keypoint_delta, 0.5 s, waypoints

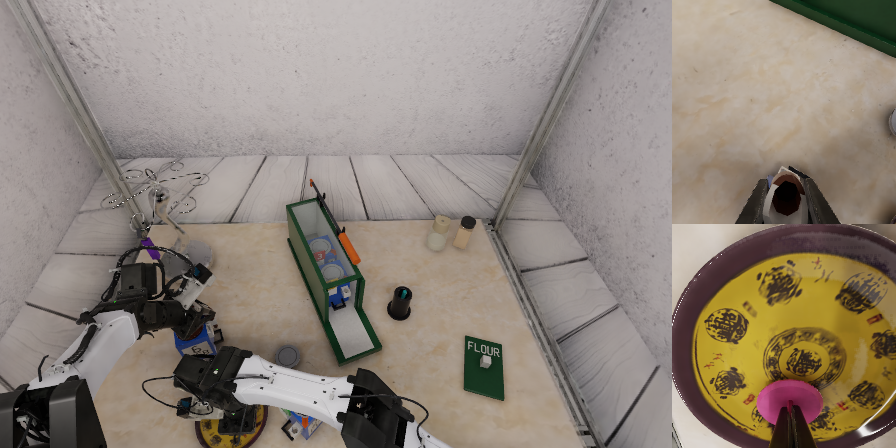R -178 832 235, -5 100 2, -5 -2 100, 3. L -289 750 435, 42 75 51, 79 -2 -61, 23. Camera 863, 1 72 69, 100 -2 0

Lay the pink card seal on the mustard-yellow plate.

R500502499495501506496501497 L499499501481499516518498487
